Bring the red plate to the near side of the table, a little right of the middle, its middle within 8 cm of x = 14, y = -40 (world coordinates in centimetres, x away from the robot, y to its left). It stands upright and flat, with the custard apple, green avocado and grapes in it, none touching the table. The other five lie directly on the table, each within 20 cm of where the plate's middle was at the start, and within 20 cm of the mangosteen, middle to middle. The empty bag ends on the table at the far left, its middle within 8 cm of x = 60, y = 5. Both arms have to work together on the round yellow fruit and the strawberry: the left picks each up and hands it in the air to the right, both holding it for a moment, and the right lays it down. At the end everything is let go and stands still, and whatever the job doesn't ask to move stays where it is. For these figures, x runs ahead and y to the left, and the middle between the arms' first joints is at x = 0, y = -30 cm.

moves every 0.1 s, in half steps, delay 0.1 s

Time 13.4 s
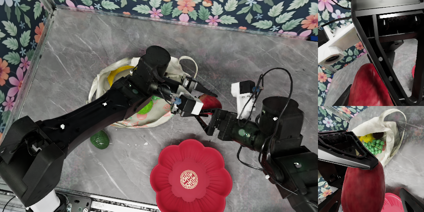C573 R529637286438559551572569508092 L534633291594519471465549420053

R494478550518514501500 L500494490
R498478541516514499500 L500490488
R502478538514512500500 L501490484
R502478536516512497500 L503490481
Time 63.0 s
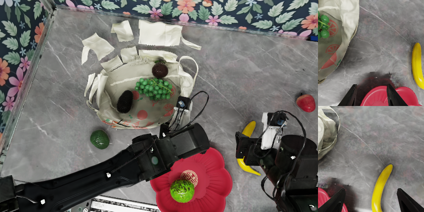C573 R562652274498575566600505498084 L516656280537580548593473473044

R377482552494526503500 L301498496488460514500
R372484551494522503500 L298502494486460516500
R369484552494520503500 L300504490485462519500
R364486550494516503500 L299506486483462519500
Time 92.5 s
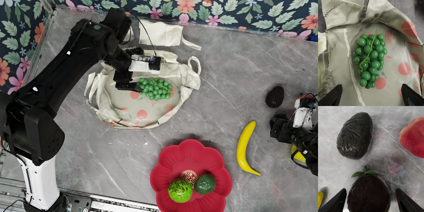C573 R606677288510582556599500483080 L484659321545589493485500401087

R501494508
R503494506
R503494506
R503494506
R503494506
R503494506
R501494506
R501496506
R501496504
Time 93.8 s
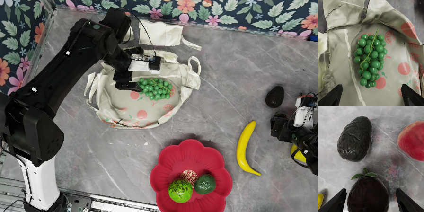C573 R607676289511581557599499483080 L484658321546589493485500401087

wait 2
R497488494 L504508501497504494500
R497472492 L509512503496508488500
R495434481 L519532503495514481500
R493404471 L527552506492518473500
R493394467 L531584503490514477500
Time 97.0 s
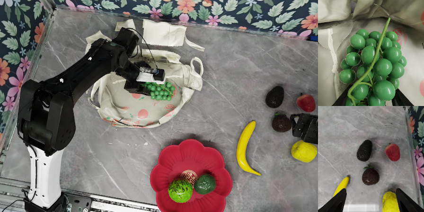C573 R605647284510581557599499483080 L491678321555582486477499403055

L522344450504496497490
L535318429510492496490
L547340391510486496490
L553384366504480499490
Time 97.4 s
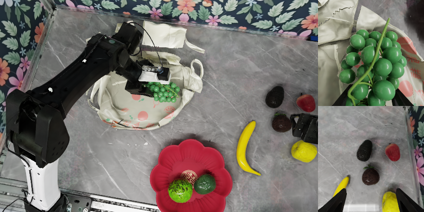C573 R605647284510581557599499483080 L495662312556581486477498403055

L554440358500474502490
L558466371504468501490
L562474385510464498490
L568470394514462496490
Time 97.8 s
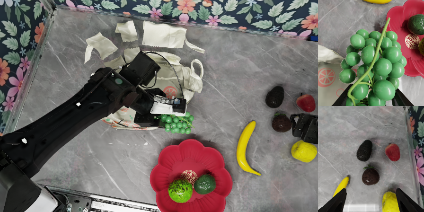C573 R605647284510581557599499483080 L504655283554583484482492402055

L572464403517460491490
L572466407516458489490
L562488433516460487490
L555506455514462488490
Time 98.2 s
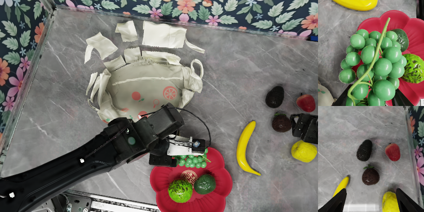C573 R605647284510582557599500483080 L514657258552585489491493401055

L540532496514468488490
L530546524516474485490
L524546539516480485490
L524544537514486486490
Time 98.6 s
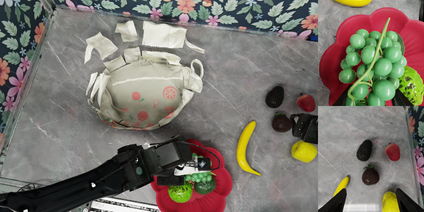C573 R605647284510582557599500483080 L517666250552585495501494400055

L526520534514490486490
L528502534516492483490
L523490531514492486490
L517488528513492490490
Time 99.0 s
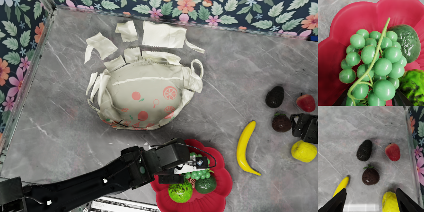C573 R605647284510582557599500483080 L518673251554584497503494400055

L512486526513494492490
L510486525511494494490
L510486525511494494518
L510488525511494494518
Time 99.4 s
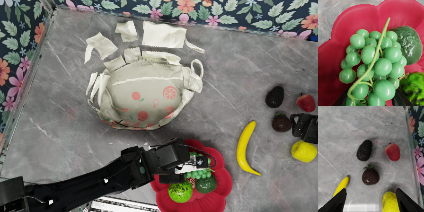C573 R605647284510582557599500483080 L519673252555583498504495400055

L509488521509494494516
L507490517507496495500
L504492514506498497500
L502492510
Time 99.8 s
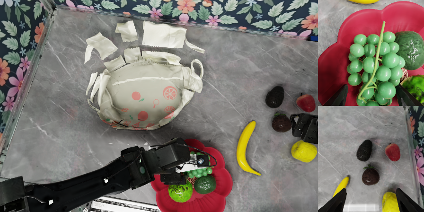C573 R605647284510582557599500483080 L520673253557582501505498400071

L499494506
L499496504
L501496504
L500496502
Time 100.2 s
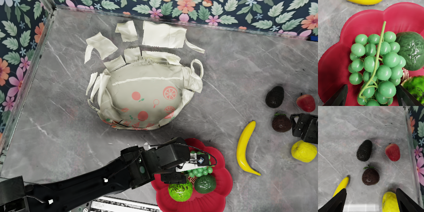C573 R605647285510581557599500483080 L520672254557582502506499400071

L500496502
L500496500
L502496500
L502496500
L502496500
L502496498
L502496500
L502496500
L500496500
L502496500
L502496500
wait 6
L496482499
L492466499
L478428502
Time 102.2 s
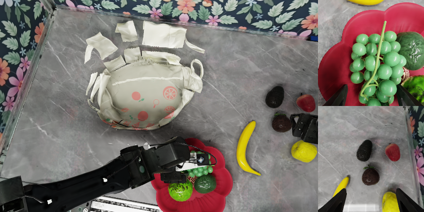C573 R605647285510581557599500483080 L520671255557582503506500400071

L464400504
L427420534498504512495
L394454562496508523495
L370506584492514536492
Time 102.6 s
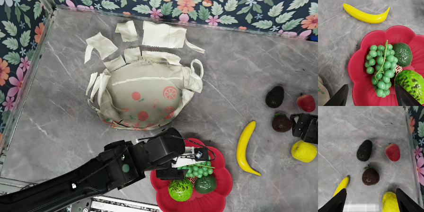C573 R605647285510581557599500483080 L516653261561579508508504400068

L359536581489520544494
L367542570489526542492
L377544564486528541495
L391550550484528537493
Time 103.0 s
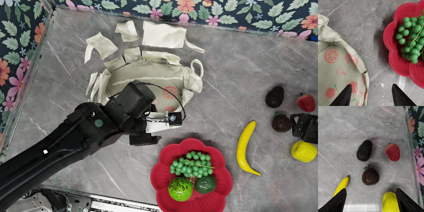C573 R605647285510581557599500483080 L496651281548587510507507401058

L403552540483528533495
L435566514483524523500
L463578496482520517500
L485576482484514511500
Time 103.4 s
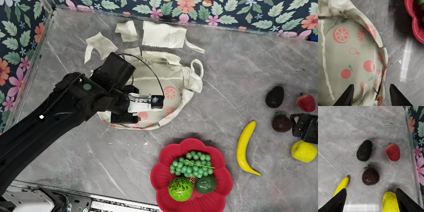C573 R605647285510581557599500483080 L482654292536593506499507400053

L492570477485510508500
L494558477485506506500
L496546478486504504500
L496542478486504504500
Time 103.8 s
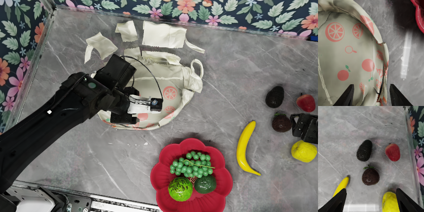C573 R605647285510581557599500483080 L481659292535594503495506400053

L495542479486502504500
L494542477485502505500
L494542475485502506500
L496534478486502504500
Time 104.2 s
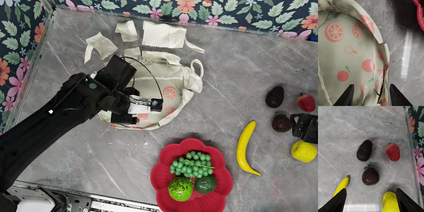C573 R605647285510581557599500483080 L481660292534594503494505400053

L497520482490502502500
L500506490494502499500
L503500493
L501500496
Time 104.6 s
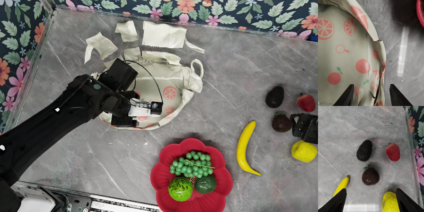C573 R605647285510581557599500483080 L481664290533594498494500400053

hold
hold
hold
hold
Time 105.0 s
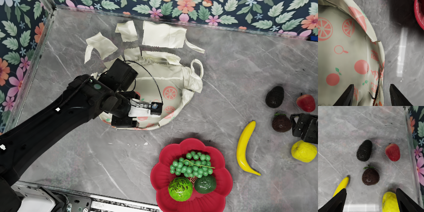C573 R605647285510581557599500483080 L481664290533594497493499400053

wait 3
L503512504
L505524503
L511554506
L513578508
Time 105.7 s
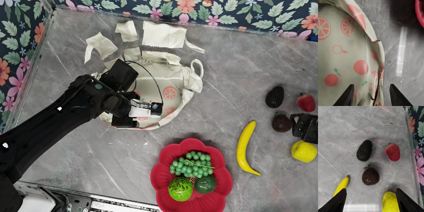C573 R605647285510581557599500483080 L481666289533594496493499400053

L513582508
L518572509
L518544511508500497500
L518528513510498496500
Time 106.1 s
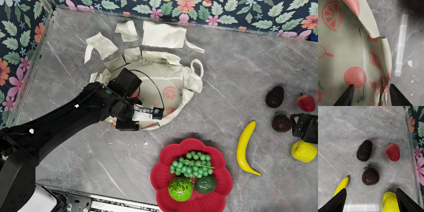C573 R605647285510581557599500483080 L481678289531595494493496400053

L512514512508498497500
L507508507506498499500
L503506506
L500506502
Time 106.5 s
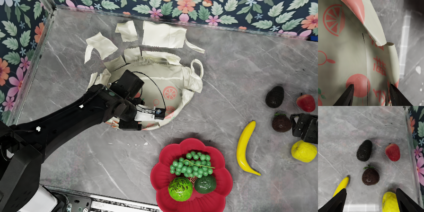C573 R605647285510581557599500483080 L483680290533594496492499400053

L500506502
L500506502
L500506502502496502460
L498506500500498502460
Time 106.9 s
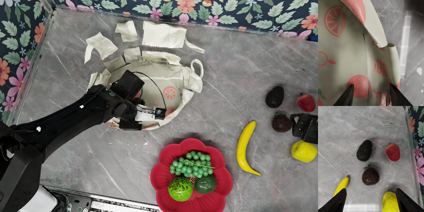C573 R605647285510581557599500483080 L483681290533594497492499400044

L498504500500498502466
L498502502500498500487
hold
hold
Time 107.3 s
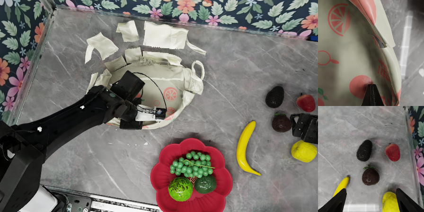C573 R605647285510581557599500483080 L483681291533594498493500400002

L498502498
hold
hold
L498502498
L498502498
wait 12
L495486495500500500516
L493472493500500500516
L491452491500500500536
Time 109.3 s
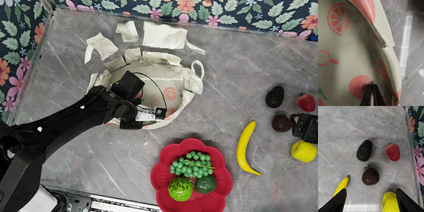C573 R605647285510581557599500483080 L483681290532595497494499400011

L496426499504502497525
L502416502507502495540
L507414503511502492527
L513444506513502492525
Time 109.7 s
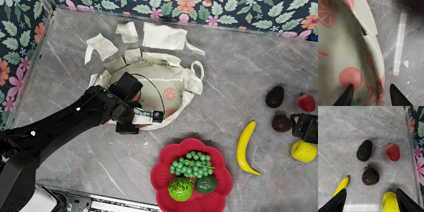C573 R605647285510581557599500483080 L480678286529595493494494400060

L517476505511502492511
L519506507509500494506
L522526509509502494500
L525524514511502492500
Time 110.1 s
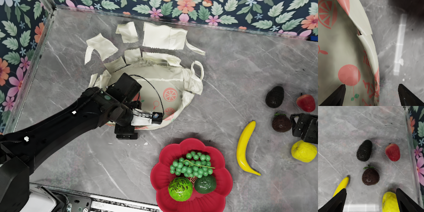C573 R605647285510581557599500483080 L480678285530595493494495400078

L524520521511500492500
L522502521511500492500
L522492521511500492500
L517492516507502495500
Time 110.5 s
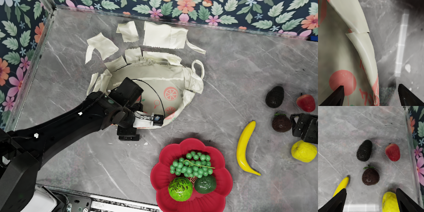C573 R605647285510581557599500483080 L481682285530595495494496400078

L514492514507502495500
L514492512505502495500
L514490512505502495500
L512492510506502497460
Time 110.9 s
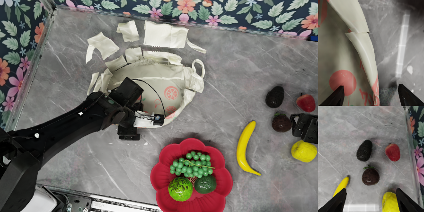C573 R605647285510581557599500483080 L481682285531595496494497400078

L512492510504502497460
L509492509504500497460
L508490509504500497462
L505490507504500497471
